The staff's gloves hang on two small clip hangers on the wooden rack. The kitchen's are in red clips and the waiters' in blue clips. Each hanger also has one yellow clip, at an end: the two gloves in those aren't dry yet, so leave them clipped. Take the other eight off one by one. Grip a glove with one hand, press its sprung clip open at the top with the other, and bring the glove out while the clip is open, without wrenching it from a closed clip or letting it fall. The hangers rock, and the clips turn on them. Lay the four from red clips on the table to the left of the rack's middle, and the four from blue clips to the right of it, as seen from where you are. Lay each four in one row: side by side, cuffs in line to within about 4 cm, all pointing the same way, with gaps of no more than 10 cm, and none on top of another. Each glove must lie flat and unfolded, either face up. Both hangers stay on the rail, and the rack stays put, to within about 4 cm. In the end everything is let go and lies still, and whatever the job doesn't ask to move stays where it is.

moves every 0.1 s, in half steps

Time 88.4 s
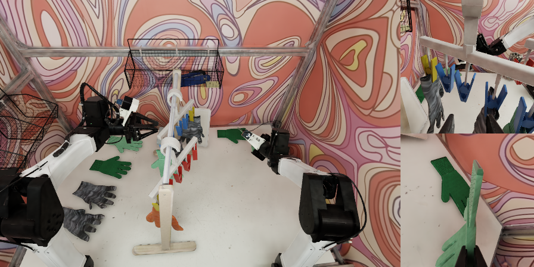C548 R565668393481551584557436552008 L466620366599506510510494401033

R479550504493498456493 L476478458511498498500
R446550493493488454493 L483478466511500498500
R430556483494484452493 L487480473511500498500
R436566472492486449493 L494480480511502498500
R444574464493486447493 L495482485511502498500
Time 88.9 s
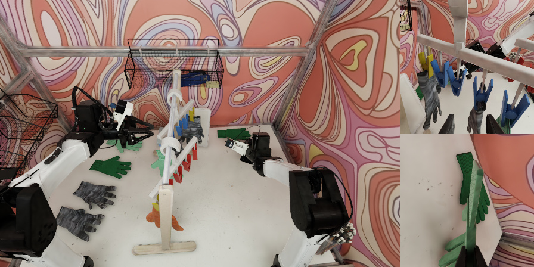C548 R553679391489559580532426559008 L463620362599506512513494401033

R459568463493488447493 L497480487511504498500
R470558465496490450493 L497480487511504498500
R486546469497492454493 L497480487511504498500
R496540471498494461493 L497480487511504498500
R503534468496496471533 L497480487511504498500
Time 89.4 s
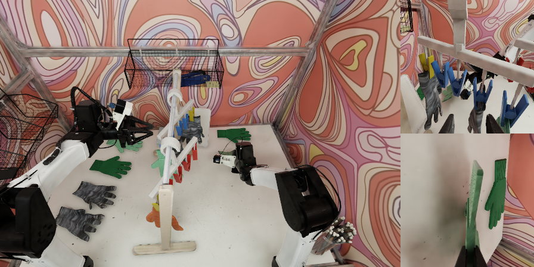C548 R546689384498564577507423564012 L463619361599506513513495401033

R506532462494498478533 L498484489509504498500
R506530452484500490525 L500492492506504499500
R504526444474502499500 L501498496
R500494451468506516500
R495464456467512530500
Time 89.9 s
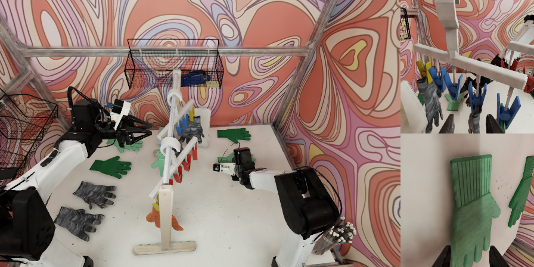C548 R547694376501573568505432573040 L463617360599505511511500401033

R469416473485508552500
R449384481502504568500
R416380470515490585491
R389384463525476597491
R375408445519464604494
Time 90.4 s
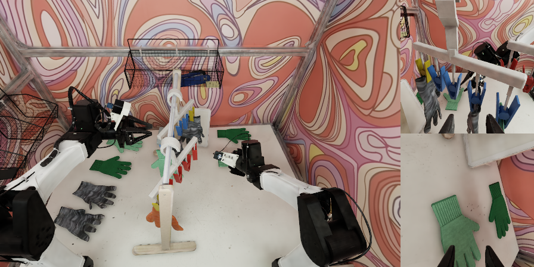C548 R536674372469562572532435569032 L463618360599505511511498401033

R370414440512456609500
R371408440502450609500
R376398437494446607500
R387394435483440601500
R396404429474434595500 L500504502
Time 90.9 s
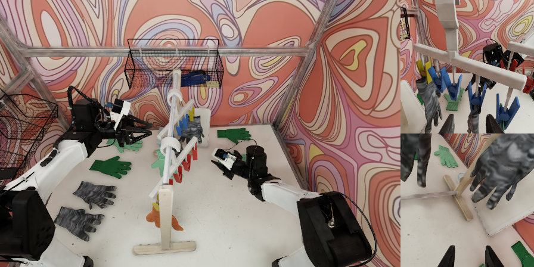C548 R515661363423528557546463581032 L463617360599505511511499401033

R404426431462432582500
R412438433457430571500 L500504502
R421446447462440553500
R431448461471450541500
R450462475484468525500
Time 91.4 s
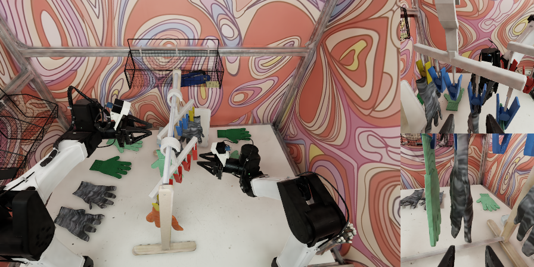C548 R500654356403504524524498597032 L463617360599505511511499401033

R466478485491480514500
R484488490494490507500
R491492494497494504500
R493496496
R493498496
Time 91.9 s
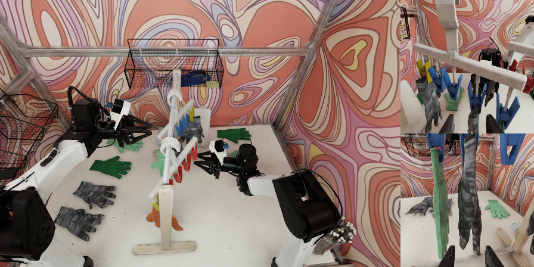C548 R498652354402501519519501598032 L463617360599505511511499401033

R495498497
R495498497
R495500497
R496500499
hold
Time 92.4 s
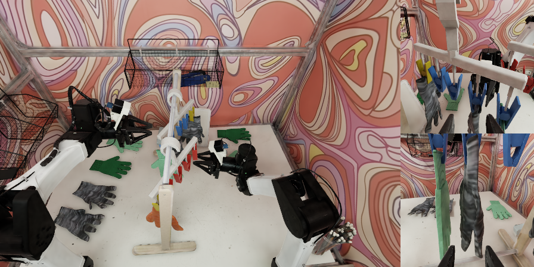C548 R497652354402500518518502598031 L463617360599505511511499401033

hold
hold
hold
R486498507500502500510 L506502499
R470494514500502500510 L513504499500502500500
R457494520498504500506 L518506500500504500500
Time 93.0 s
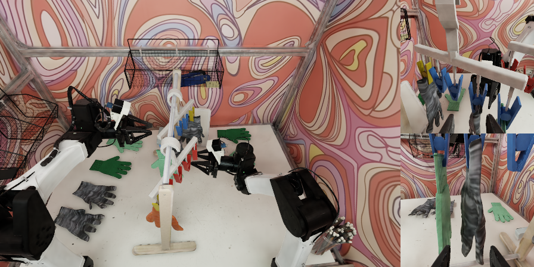C548 R495651354401500516516501599040 L463617360599505511511500401033

R454498523496506499500 L521508498498506500500
R452504523495508497500 L525510497496506499500
R450508522495510497500 L527506496496508499500
R447510520495508497500 L526504493498508500500
R449510518496508497500 L526506495496508499500
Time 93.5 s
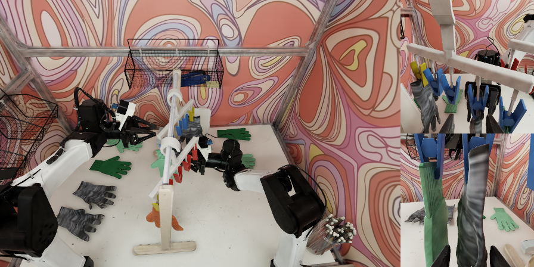C548 R483649356401499514514500599041 L466619360600504508508500400033

R466510517496508497500 L526504495498508500500
R481508514496508497500 L526502495498508500500
R495506513496508499500 L526500493498508500500
R500506512498506500500 L524496495500508500500
R502508511498506498489 L519492496
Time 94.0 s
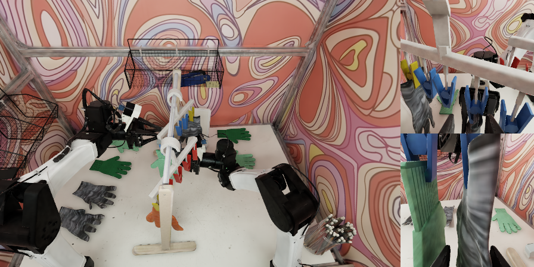C548 R479650356401500515515501599039 L470621360600505504504498400033

R502504509498506498489 L515490495
R502502509500506500464 L511492494
R502502509500506500470 L509492496
R501500506500504500486 L509492496
R501500504500504500486 L509492496
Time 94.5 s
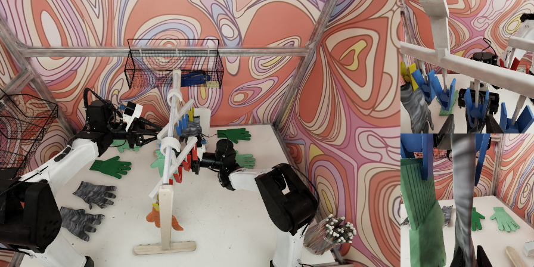C548 R479650357401500517517501599015 L470621360600505503503498400033

R501500504500502500486 L507492495
L507492495
L503494496
L502498498
hold
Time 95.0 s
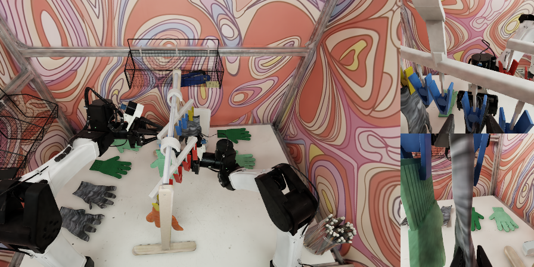C548 R479651358402500517517501598015 L471620360600505502502499400033

hold
L513500499500504500500
L527502497500508500500
L537504498500510500500
L539508498498510500500
L527508499498506500500
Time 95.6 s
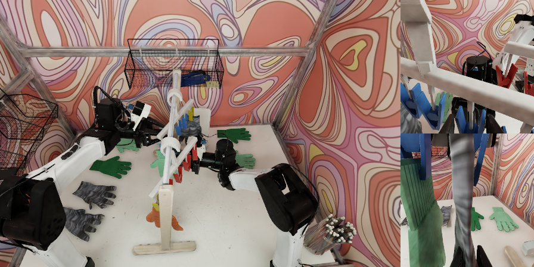C548 R479651358402500517517501598015 L477620358600504496496498400033

L518504502
L507500504
L503500507
L501502506
L501502506
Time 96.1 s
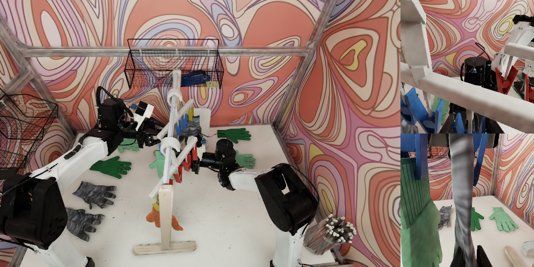C548 R479650358402500517517501598015 L479620358600504495495498400033

L501502506
L501504506
L501504504
L500502502
L500502502
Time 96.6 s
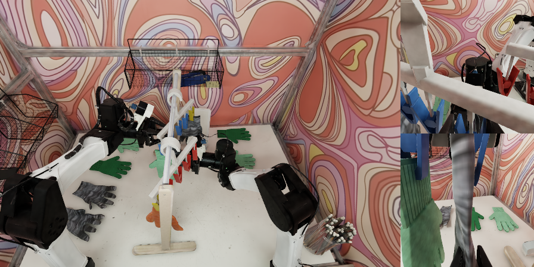C548 R479651358402500517517502598015 L479620359600504495496499400033

L500504502
L500504502
hold
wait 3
L500502500500502500477
L500502500500502500477
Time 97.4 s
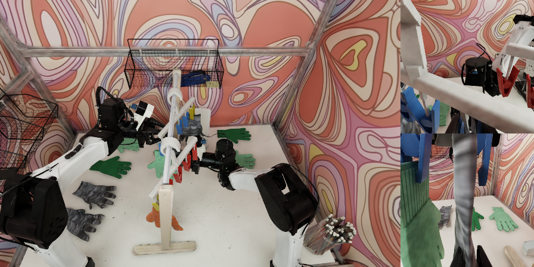C548 R479651358402500517517502598015 L479620359600504495495499400023

L498504500498500500486
L498502500498502502491
L498504500498502502491
L498502500498502502491
R503516496504500501490
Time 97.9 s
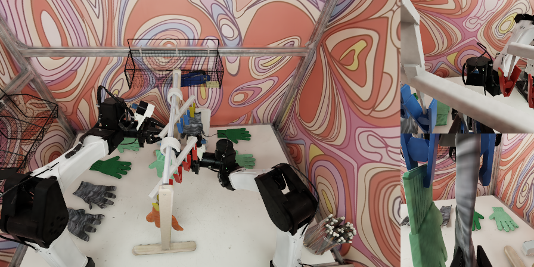C548 R479651358402500517517502598015 L479620359600505496496499400019

R505532495506498501490
R524548493506500499490
R542562486
R590558488509512488490
R628548496516524481490
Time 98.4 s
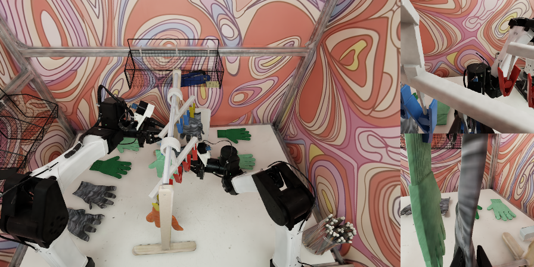C548 R484659357402502519519501598015 L479620359600505495495499400019

R656536508525542466490 L498502498498500500520
R665514514536554454490 L498502500498500500520
R665508520539562443490 L482498500498494500513
R667524523534568434490 L467492501500490498500
R676542520521568427490 L445484499502484498500
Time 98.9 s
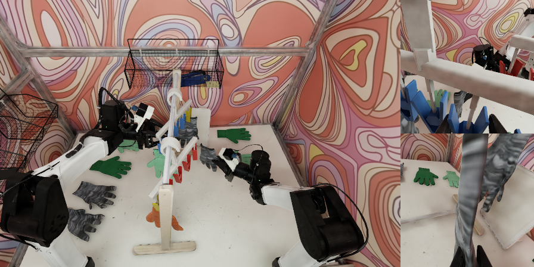C548 R519661362420519558552472581015 L477624360600505497497493400038

R681554513512566425490 L426464495509478498500
R688554509501562425490 L428448475515478499500
R690554501494560423490 L439442459518480500500
R676554498488554430490 L456450446516484499500
R664550497483548435490 L463464441512484500500
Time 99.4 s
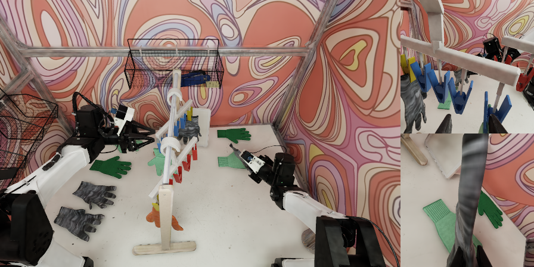C548 R552666366459540582562446557015 L465621356599505509509494401038

R631542501486536450490 L467472444510484500500
R605532504489526463490 L469470451512484500500
R567528500494514478490 L477470463512486500500
R540528496494506489490 L483472474512488500500
R517518495495502495490 L489476485512492500500
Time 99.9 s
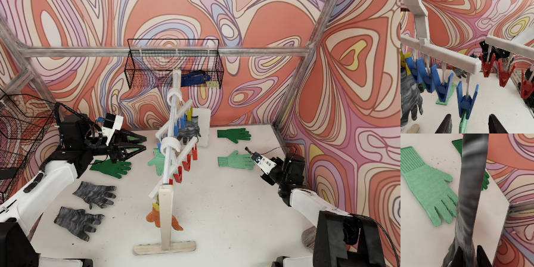C548 R571672367484552584559437550015 L460620347599505515515493401038

R507508495 L493478494512492500500
R503506496 L495478497512494500500
R503506496 L495478497512494500500
R503504496 L495476495512494500500
R503504496 L495478495512494502500
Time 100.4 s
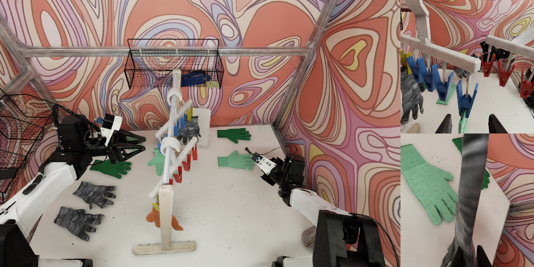C548 R571673367484552584559437551015 L459619346599504516516494402038

R503504496 L497478495512496502500
R503502496 L498484500508496502500
R503502496 L500492502
L499494504
L500494502
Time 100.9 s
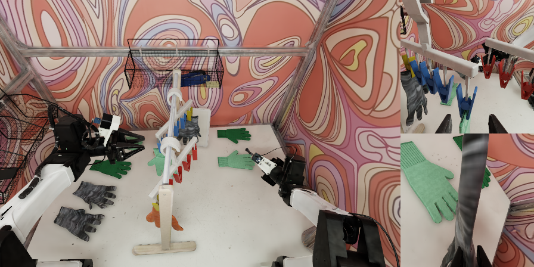C548 R572673367484553583558437551015 L459618346598505518519497402038

L500494500
L500494500
L500494500
L500496500
hold
hold
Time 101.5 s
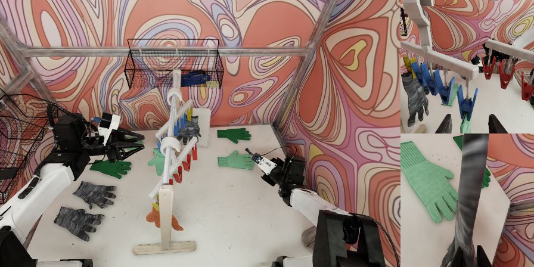C548 R572673367484553583558437551015 L459617346598505519519498402038

hold
R482512498504494482490
R464522499505486464490
R444534496505480456490
R429536497505476454490
R432542492504478452490
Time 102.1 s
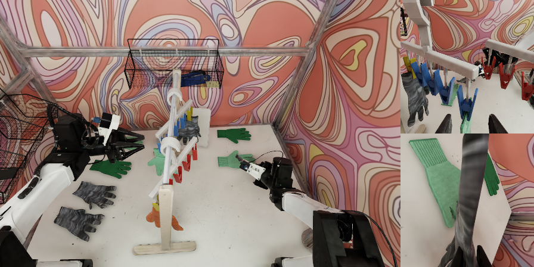C548 R564678365485555582542428556015 L459617346598505519519498402038

R436548485504480452490
R444548476504484450490
R453550470504488450490
R468544469504490454490
R481534474505492458490
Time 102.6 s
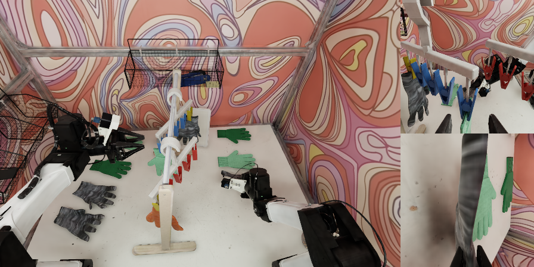C548 R551689357490559580509421560015 L459617346598505519519498402038

R492522478505496466532
R495526474501496474532
R496528458492498482526
R495522448486500491500
R488510430473502501500
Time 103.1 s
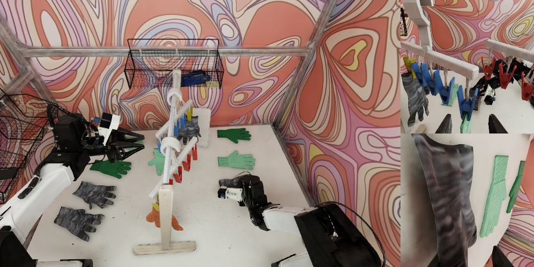C548 R549693350496563578496422563046 L459617346598505519519498402038

R485500413465506511500
R483480417458510524500
R483466425454514535500
R448434465468500555485
R414412492487486573485
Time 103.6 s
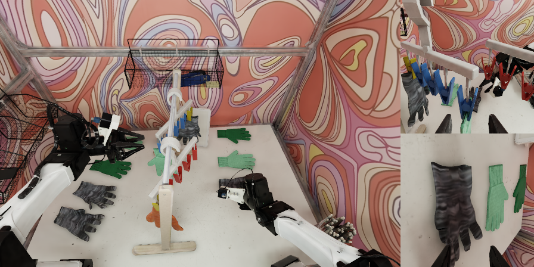C548 R544681342485570570512431571036 L459617346598505519519498402038

R384412508498466587490
R363408518506452599500
R355408521503444605500
R351404520498440606500
R360402514487434603500
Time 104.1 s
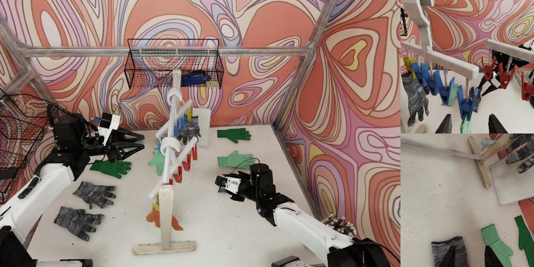C548 R524671345436550558530446579031 L459617346598505519519498402038

R370398508479432600500
R387400505469426592500
R398406499460422582500
R411414498453418570500
R419422495447416558500
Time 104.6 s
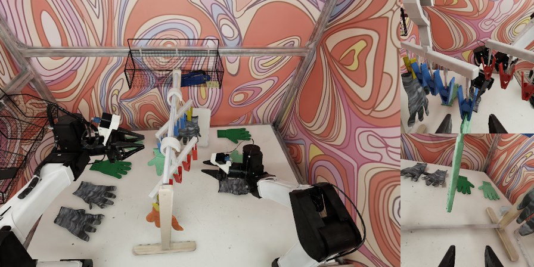C548 R506659351405519524519476595031 L459617346598505519519498402038

R426440493451422541500
R429454489457428528500
R438474483470446516500
R450492483480462508500
R471500484487478503500
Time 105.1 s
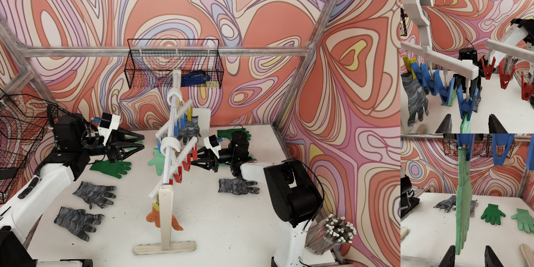C548 R493652354401501487487499599031 L459617346598505518519498402038

R484500488494486501500
R489502492496492501500
R491504494496492499500
R491504494496494499500
R491508494494494499500
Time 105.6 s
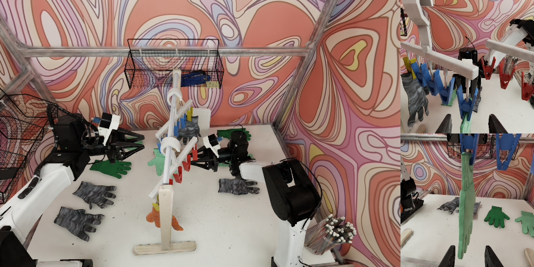C548 R493651353401500483483500599031 L459617346598505518519498402038

R491508496496496499500
R493508496
R496504499
hold
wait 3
R481498494 L504500501
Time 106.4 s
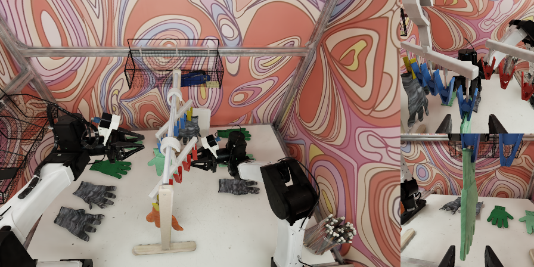C548 R491652352402500482482502598031 L459617346598505518519498402038

R460498487500504500500 L507502504
R443498488 L511502504
R438500495500510500500 L513504507
R440500506500512500500 L514508509498500500500
R440500512500512500500 L516512510
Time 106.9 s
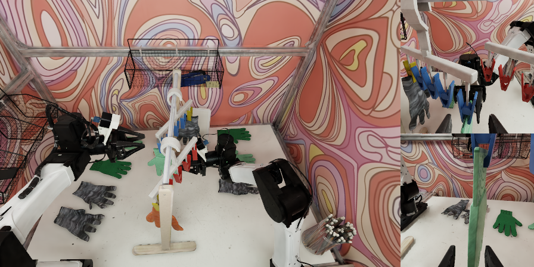C548 R481652348402500479479502598031 L459616346598504518518501402038

R452500513500510500500 L516514512
R465500511500508500500 L516520513494498501500
R483502511500508500500 L517522516492498500500
R494502511500506500500 L517524516492498500500
R498502510500506500488 L517524518492498500500
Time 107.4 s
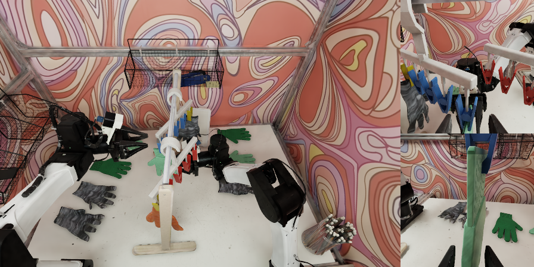C548 R475652348402500480480501598031 L462616347599503517517502401038

R498502510500506500488 L517522518492498500500
R498500510500506500475 L523520519494496501500
R498500510500506500481 L527518518494496501500
R498500508500504500493 L533518517494496501500
R499500506500504500493 L535518520494496501500
